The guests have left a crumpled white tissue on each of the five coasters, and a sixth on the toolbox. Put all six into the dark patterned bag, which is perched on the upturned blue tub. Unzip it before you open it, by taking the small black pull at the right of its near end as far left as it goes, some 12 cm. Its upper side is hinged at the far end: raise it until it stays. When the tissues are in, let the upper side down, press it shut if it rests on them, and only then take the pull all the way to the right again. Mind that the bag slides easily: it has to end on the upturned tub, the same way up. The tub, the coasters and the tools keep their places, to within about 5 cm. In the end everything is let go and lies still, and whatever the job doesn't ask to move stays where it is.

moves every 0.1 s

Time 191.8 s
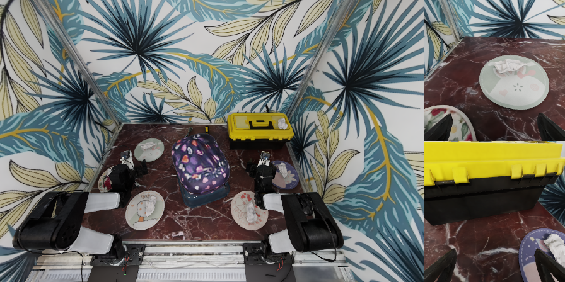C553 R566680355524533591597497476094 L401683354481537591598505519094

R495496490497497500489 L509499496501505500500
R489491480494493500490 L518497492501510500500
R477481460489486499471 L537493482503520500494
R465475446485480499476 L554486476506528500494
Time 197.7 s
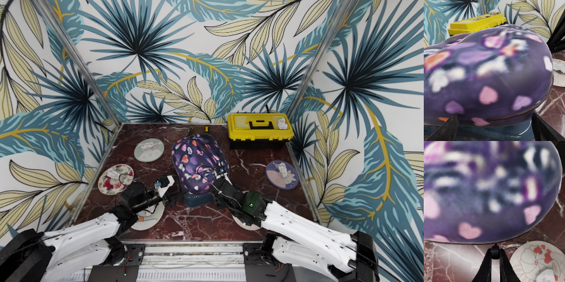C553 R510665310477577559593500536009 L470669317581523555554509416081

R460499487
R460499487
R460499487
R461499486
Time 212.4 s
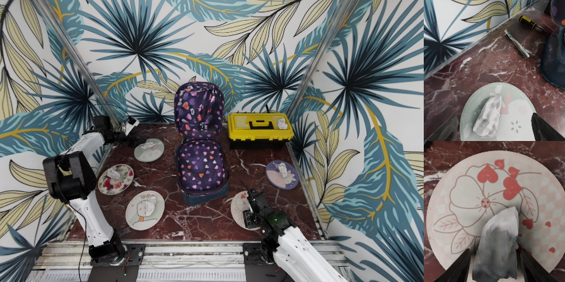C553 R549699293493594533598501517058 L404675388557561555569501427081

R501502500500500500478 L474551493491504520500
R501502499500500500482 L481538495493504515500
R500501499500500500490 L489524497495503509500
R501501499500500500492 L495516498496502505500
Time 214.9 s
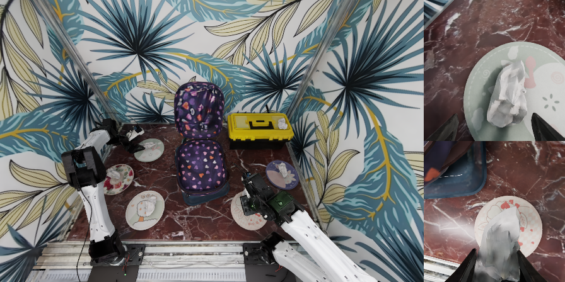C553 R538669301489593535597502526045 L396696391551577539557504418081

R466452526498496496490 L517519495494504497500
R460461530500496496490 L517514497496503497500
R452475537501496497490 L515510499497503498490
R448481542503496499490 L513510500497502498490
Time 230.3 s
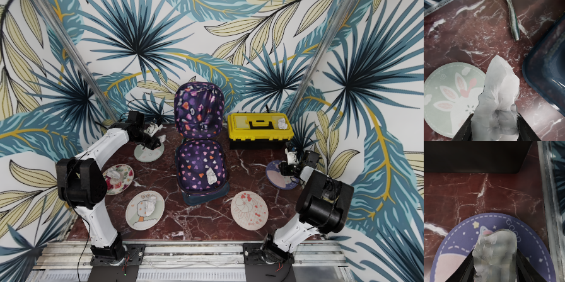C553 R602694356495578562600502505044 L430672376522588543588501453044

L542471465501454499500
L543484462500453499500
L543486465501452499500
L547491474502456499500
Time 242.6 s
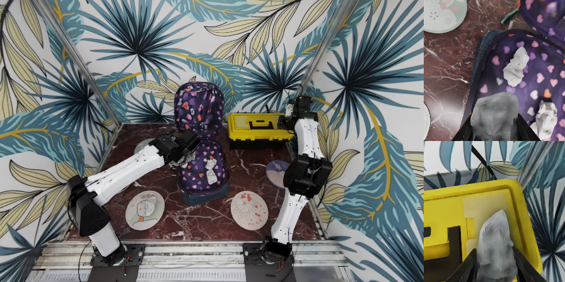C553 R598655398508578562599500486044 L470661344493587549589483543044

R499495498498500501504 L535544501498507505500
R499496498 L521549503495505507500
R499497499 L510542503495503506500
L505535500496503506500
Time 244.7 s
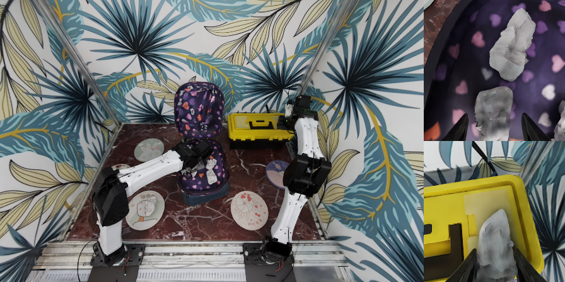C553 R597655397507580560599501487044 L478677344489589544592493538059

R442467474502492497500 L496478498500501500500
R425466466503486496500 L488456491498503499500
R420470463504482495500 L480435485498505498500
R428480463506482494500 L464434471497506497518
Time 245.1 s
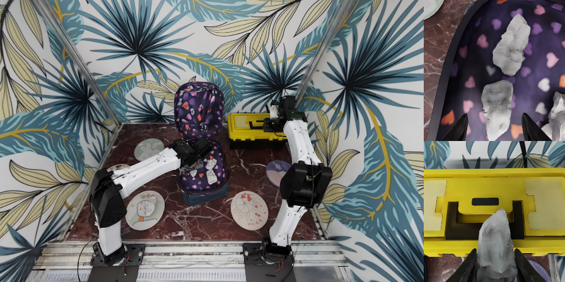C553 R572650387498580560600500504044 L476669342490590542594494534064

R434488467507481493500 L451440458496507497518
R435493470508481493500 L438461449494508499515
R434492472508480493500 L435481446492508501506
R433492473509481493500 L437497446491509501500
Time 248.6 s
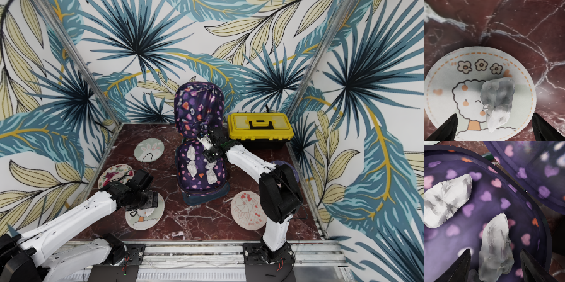C553 R499673366468580551569483571059 L429692303499598518599499512082

R517435512506490515500 L503523508498502501500
R526426513507486522514 L504518507499502501495
R528426509508481526514 L503514505499502501495
R528432506507476528518 L502511504499502501491
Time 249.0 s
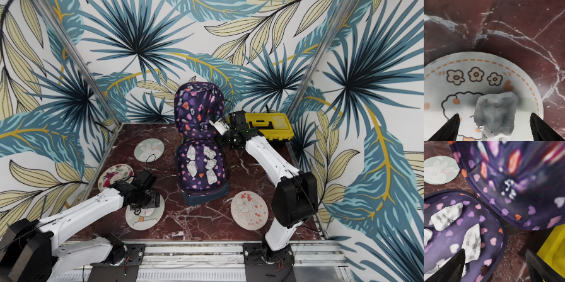C553 R511649374449565556566489574075 L430698305498599517599500512076

R526437503507473529512 L501509502499502501493
R522441509507471530516 L500507501498502501489
R518448515507470530510 L499506500498502501492
R513465528505470530505 L499505500498502501487
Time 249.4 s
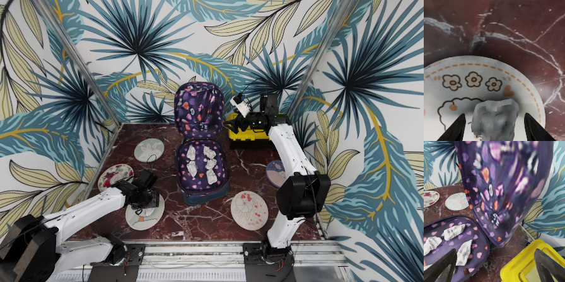C553 R523624383423539551552493585093 L430699306498599517599500512063

R511480536502470530500 L500504499498502501491
R508491537500473528500 L500504498498502501478
R507494535500476525500 L500504498498501501482
R504497522498481519500 L500504498498501501490
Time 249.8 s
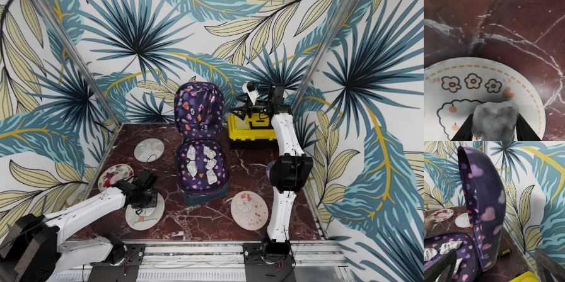C553 R527619398407515535535497594093 L430700306498599517599500512045

R503496514498485514500 L500503498498501501494
R502500504497490509500 L500493498499501501494
R502504501496493506500 L500483498499501500494
R503511501495496504500 L500477500500501500504
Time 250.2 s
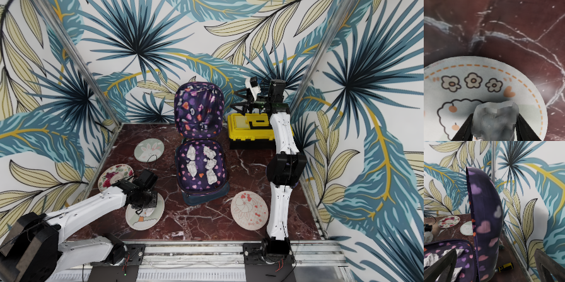C553 R526615400404507527526497596093 L430699305498599515599501511045

R504515502494497503500 L501474501
R504516503494498502500 L501480501
R504511502495498502500 L500487500
R504510502496499501500 L500492499
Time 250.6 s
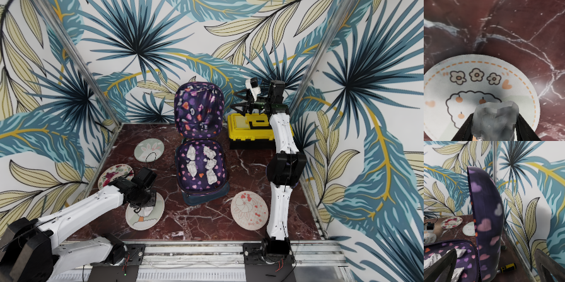C553 R526616400403506525525499597093 L429695305498599515599501511045

R504510503497499501500 L501492501
R502511503 L502492503
R500511504 L502492503
R500509504 L502492503
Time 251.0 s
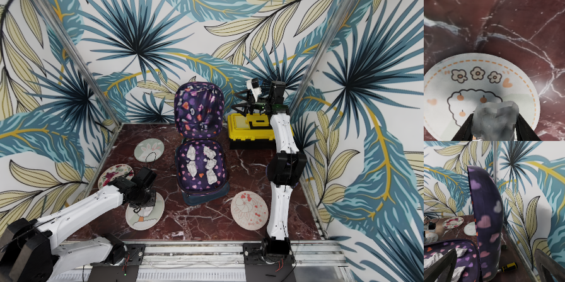C553 R527617400403505524524501597093 L429694305498599515599501511045

R500506503 L502494503
R499502501 L501497501
R499497499
R499495498
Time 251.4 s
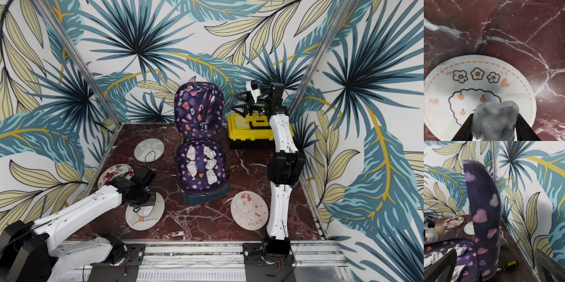C553 R527620401403506524524503597093 L430693306498599516599500511045

R499495498
R500495498
R500496498
R500496498
R499496498
R500496498
R500496499
R500496499 L504489502500502500500
R500496498 L509478503500504500500
R500496499 L518455507499510500500
R500496499 L524439506498514501500
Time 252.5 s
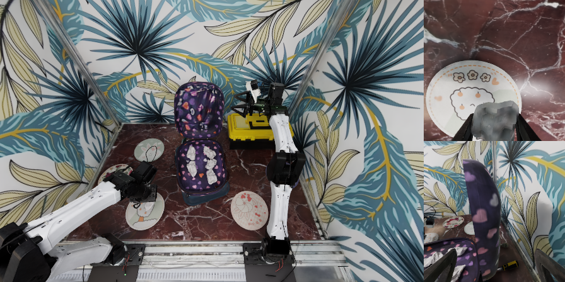C553 R527620401403506524524503597093 L434683309501598519600498506045

R500496499 L531434506497518502500
R500496499 L533439502495519504500
R500496499 L541455502494519505500
R500496499 L549465505495519504500
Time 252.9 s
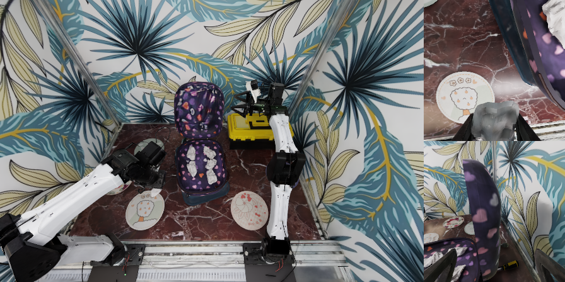C553 R527620401403506524524504597093 L449660315506597522599497486045

R500496499 L558480510497519503500
R500496499 L564488515499518502500
R500496499 L568500519499518502500
R500497499 L571507522500518501500
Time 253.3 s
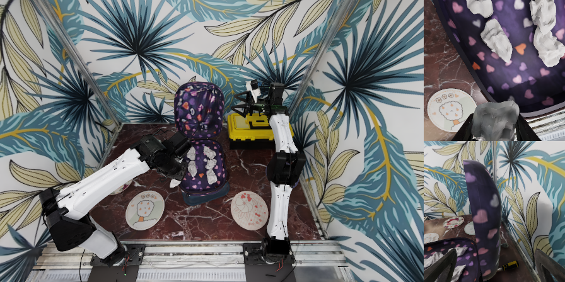C553 R527619401403506524524503597093 L471654322510597521595497468045

R500498499 L558526519498517503500
L546540513496516505500
L525551506494513508500
R500503502 L515554504494510507500
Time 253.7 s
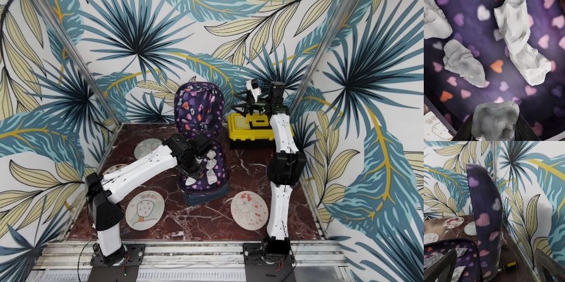C553 R527618400403506524524502597093 L484665326507599515589501455045

R500504502 L508543502495507505500
R500504502 L505535500496506504500
R500504502 L504524500498504502500
R500504502 L503518500498503502500
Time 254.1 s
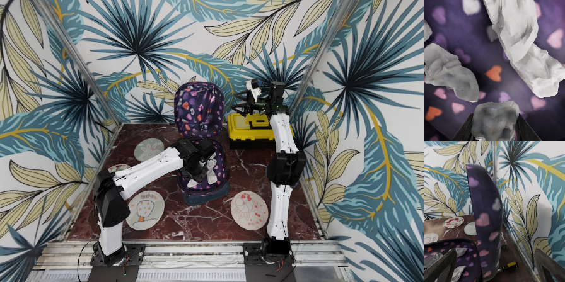C553 R527618400403506524524502597093 L485673326505599513587502451045

R500503502 L502514499498502502500
R500503502 L502512499498502502500
R500503502 L502512499
R500503501 L502512499
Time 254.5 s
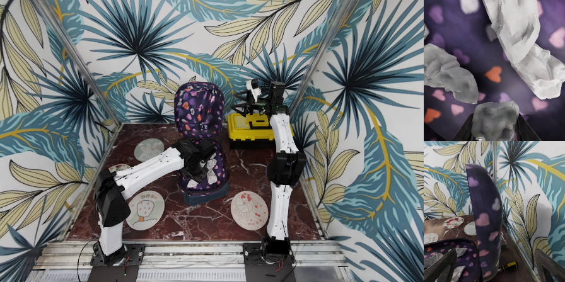C553 R527618400403506524524502597093 L485674326504599512587502451045

R500503501 L502511499
R500503501 L501506499
R501503501 L500503499
R500503501 L500502498
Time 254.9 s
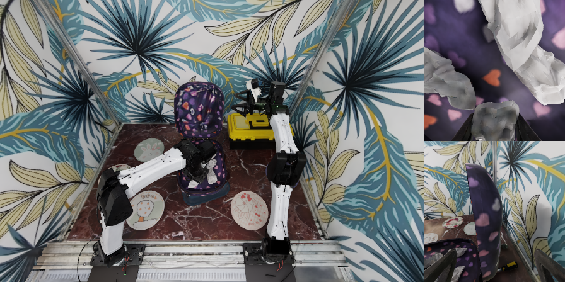C553 R527618400403506524524502597093 L486675327504599511586503450045

R500503501 L499502498
R500503501 L499501498
R500503501
R500503501
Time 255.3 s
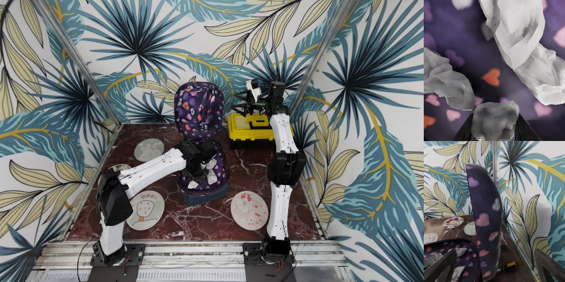C553 R527618400403506524524502597093 L486676326503599511586503449045

R500503501
R489503503 L500499500500500499516
R478503506498500500500 L500499500500500499516
R461503506 L499488498503497499510
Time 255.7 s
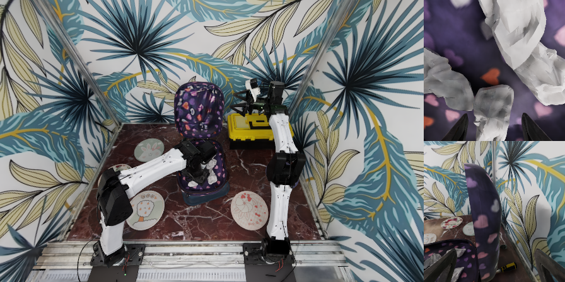C553 R525618401403506525525501597093 L486676326503599510586502449059

R446503505 L499476497506495498500
R449504487502500499494 L497453488513488496500
R460506471506502497494 L494431481520481493500
R485501448515504494489 L487427467526476491486
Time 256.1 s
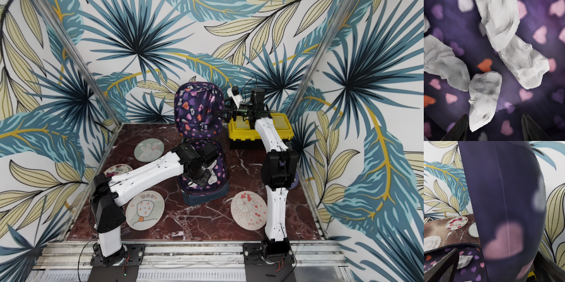C553 R508629395403510522523509597086 L488666321506598521590504456056

R501478433530504492492 L480437458528472491486
R509473423539501490492 L475464454527469492483
R509482423542500489500 L477482458527466492490
R508504430541499487500 L479496469525467492495
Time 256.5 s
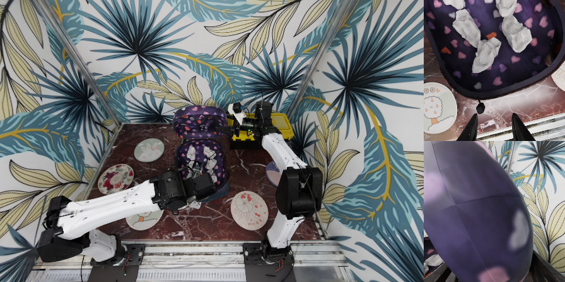C553 R510627370405513527524480595077 L483657300505590544597507475037

R507523435538499486500 L482500479525469491500
R505536442537498486500 L485498492521475491500
R504541446537498485500 L487494500518480490500
R503540456535498486500 L490488506513485491500
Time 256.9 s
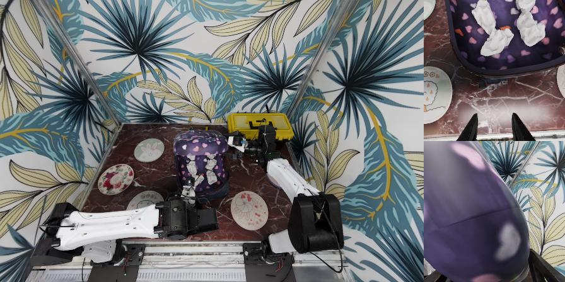C553 R513641350406518530518450585077 L481661293498582557600506494037

R501537465532498487500 L492486509510490493500
R500533474529498489500 L495486508508493495500
R500532478526498490500 L495487507506495496500
R507522485521498493500 L495487506506496497500
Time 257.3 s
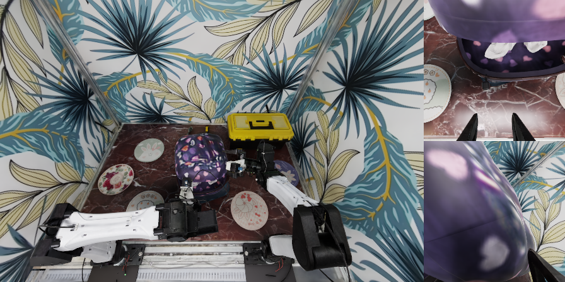C553 R514656340408521532509432573077 L480660294498580560600502500037

R515512491517498495500 L495488506505497498500
R524501497513498497500 L495489505504498498500
R529498498510498499500 L496492504503499499500
R527499491501497501493 L497495502
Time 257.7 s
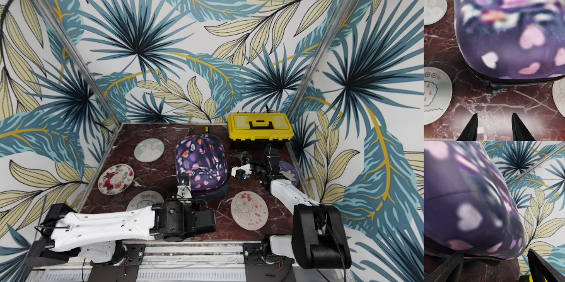C553 R522659340410522537508424564075 L479658295499577563600500502037

R524500486495497502493 L499498501
R514501479484498503480
R506500475475500504484
R499501470469502505476
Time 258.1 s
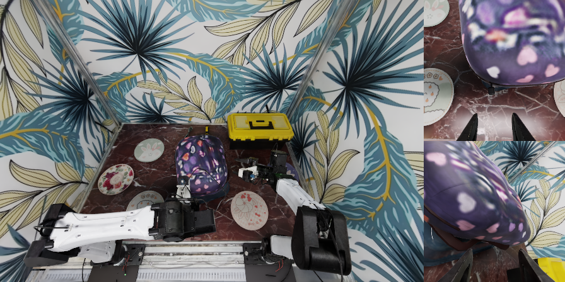C553 R528661336411527536510434575051 L479657296498577564600501503037

R497504469465504506484
R497507469462507506476
R499509470459508505484
R499510470459509504478
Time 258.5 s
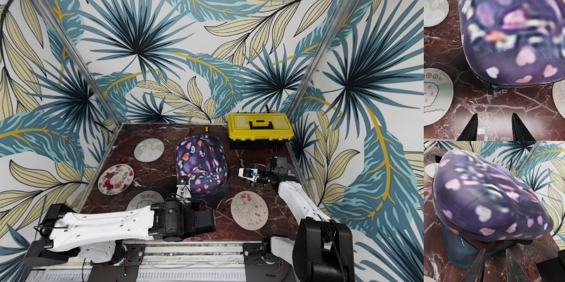C553 R528664329412534532518462591020 L479657296498577564600500503037

R498511470459509504486 L500502500
R496507476464508504483 L500502500
R494504480468506504490 L500502500
R490501487478504503500 L500502500
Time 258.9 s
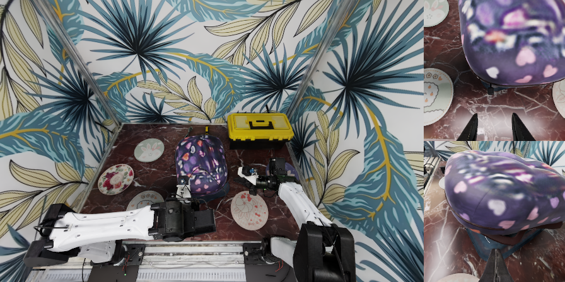C553 R527668322413542526525493597000 L479657296498577564600500503037

R486498492486503502500
R489496496492502502500
R494495498496501502500
R498497498497501502500
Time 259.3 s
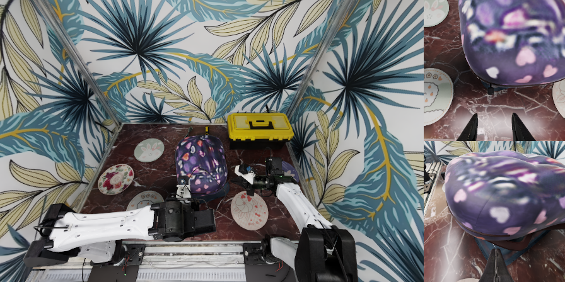C553 R525667322413543524527500596000 L479657296498577564600500503037

R498498497497501501500 L500502499
R498498496497500501500 L501502499
R498498496
R498498496
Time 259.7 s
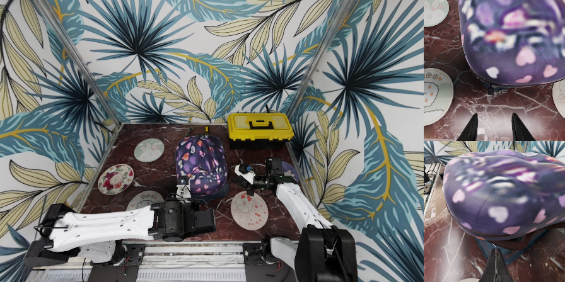C553 R525667322413543524527502596000 L479657296498577564600500503037

R498498496
R498498497
R499498498
R499498499
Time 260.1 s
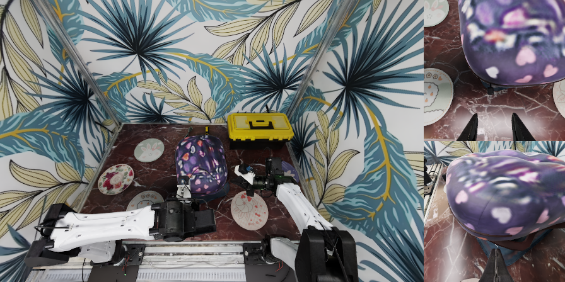C553 R524667321413544523527503596000 L479657296498577564600500503037

hold
hold
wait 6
R496499502 L497506504500496500500
R493499503 L495512508500493500500
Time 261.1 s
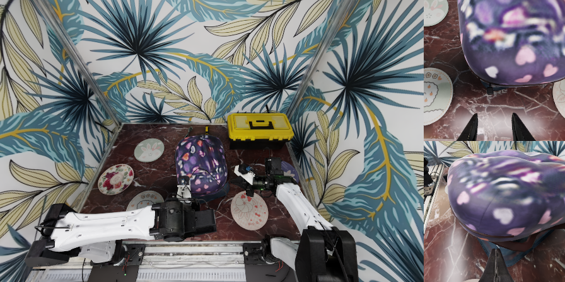C553 R523667321413543522526504596000 L479658296498577563600501503037

R492499504 L494519513500493500500
R493500505 L494522517500494500500
R497501505 L497519517500496499500
R500503504 L501515515
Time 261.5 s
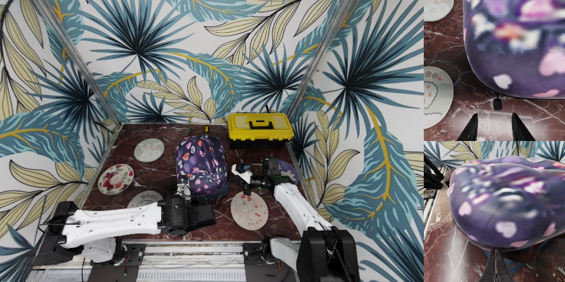C553 R521666321412542521525504597000 L477665300493577563600502509037

R502505504501503499500 L503509510
R502505503 L502504506
R502506502 L502501503
R502507501 L500500502
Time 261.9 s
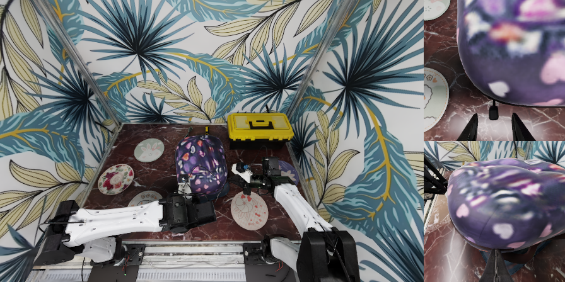C553 R521665322412541523526503597000 L478666301494577563600500509037

R502507501 L499500502
R502505501 L498501502
R502503501 L498501502
L499500501
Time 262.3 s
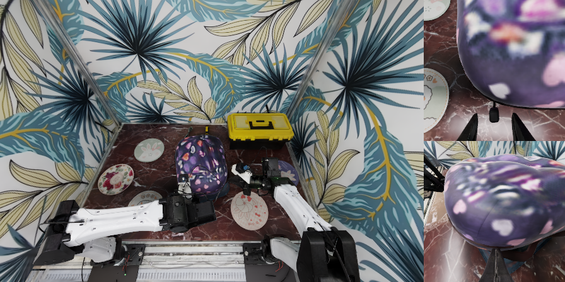C553 R521667322412542523527503596000 L478666302494577563600501509037

hold
hold
hold
hold
L500499500500500500464
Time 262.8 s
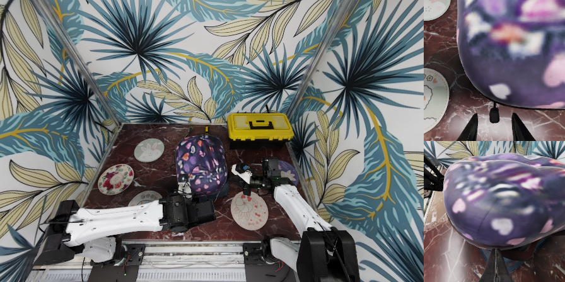C553 R521667322413542524527503596000 L478666302494577563600501509026

L500499500500500499464
L500499500500500499485
L500499500500500500492
L500499500500500500492
L500499500500500500492
L509499501
L518499501
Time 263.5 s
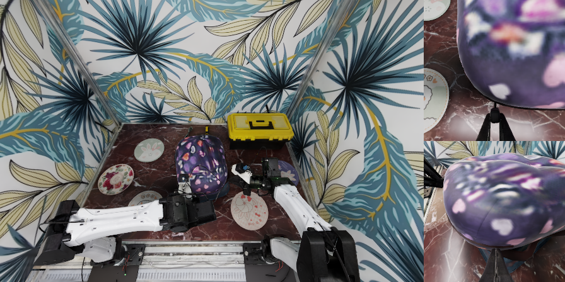C553 R521667322413542524527503596000 L478666302494578563600501509009

L531499502
L539500502
L541500502
L542500500
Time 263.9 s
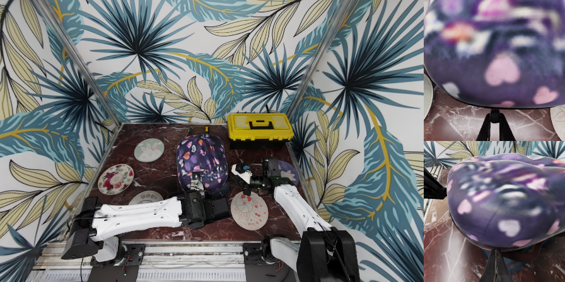C553 R521667322413542524527503596000 L490666304494578562600501509009

L541500499
L541500499
L540500499
L539500499
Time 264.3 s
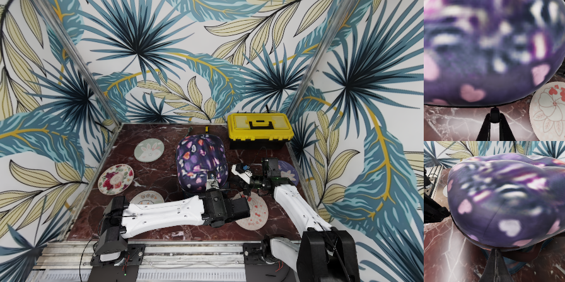C553 R521667322413542524527503596000 L504666305494578562600500509009

L530501499
L521501498
L510501497
L506501497
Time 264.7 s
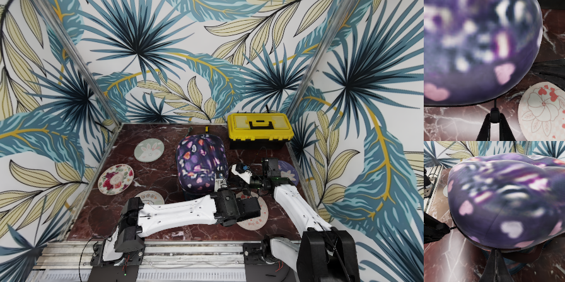C553 R521667322413543523527503596000 L510666305493578562600501510009

L504501497
L504501497
L504501497
L504501497
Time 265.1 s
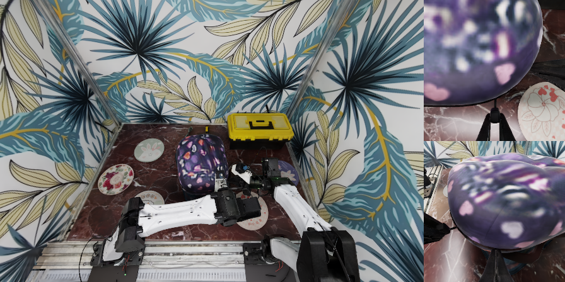C553 R521667322413543523527503596000 L510666305493578562599501510009

L504501497
L503501497
L503501497
L503500497
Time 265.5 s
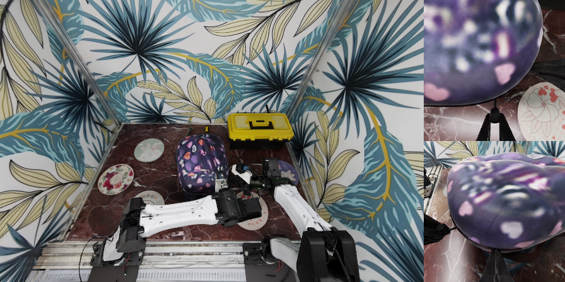C553 R521667322413543524528503596000 L510667305492578563599501511009

L502500498
L502500498
L502500498
L502500498
L502500498
L502500498
L502500498
L502500498
L502500499
L502500499
L501500498
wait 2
R508494502500500500514 L500500499500501500533
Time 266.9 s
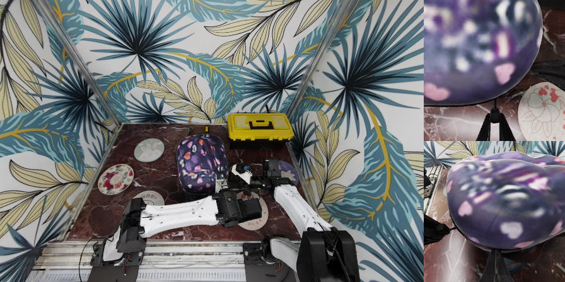C553 R521667322413543523527503596001 L511667305493577563600502510013

R517488503500500500510 L500500499500501500533
R527481503500499500520 L498493494500502500523
R533479501498498500512 L489486497500500500500
R525486494495497501512 L486476493500501500500
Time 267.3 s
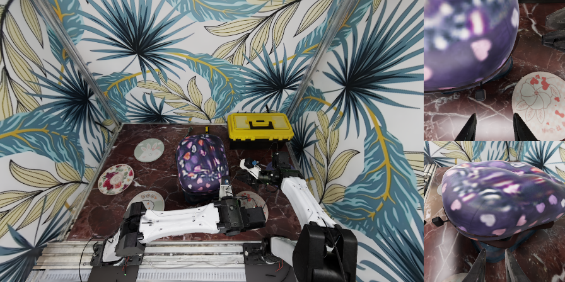C553 R531661327414543528530497595024 L514666300498577564600501502040

R516492488493496502505 L483466489500503500500
R505497485493496503500 L483463488
R500498487493497503500 L484466493500501499500
R499499491494499503500 L485475503
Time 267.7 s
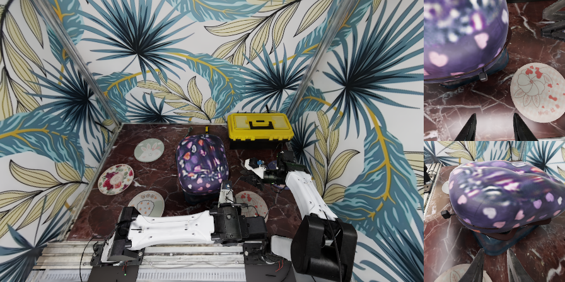C553 R533660325413543525527498596027 L514660293502577564600502495040

R499498494495500503500 L485482508500496499500
R499498496495500503500 L486485510500495499500
R499498496495500502500 L487485510500495498500
R500499497495500502500 L487485510500495498500
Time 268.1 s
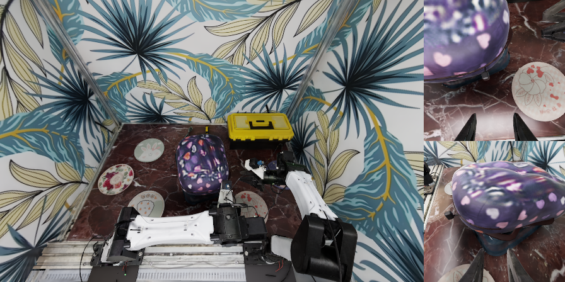C553 R533659324413543524526500597027 L513660293501577564600503494040

R500499498497500501500 L488485510500495498500
L490486508500496497500
L492490507500496497500
L495495506500496498500
